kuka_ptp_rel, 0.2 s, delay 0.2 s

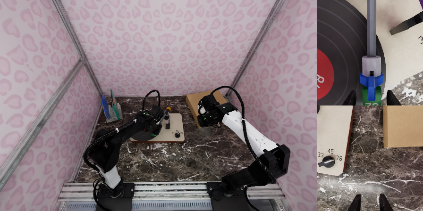R joints 20 86 80 -65 4 9, 319 -201 202, 34 5 -94, 17 -98 1, 24. L joints -35 100 75 -46 -3 -6, 326 88 112, 28 -15 -95, -47 -88 0, 39. Camera -115 61 888, 65 0 -76, -1 -100 -1

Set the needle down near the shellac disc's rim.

R: GRIP(24.0)
L: PTP_REL {A1 1.37, A2 -7.56, A3 -3.39, A4 -1.40, A5 0.07, A6 1.04}
L: GRIP(39.3)
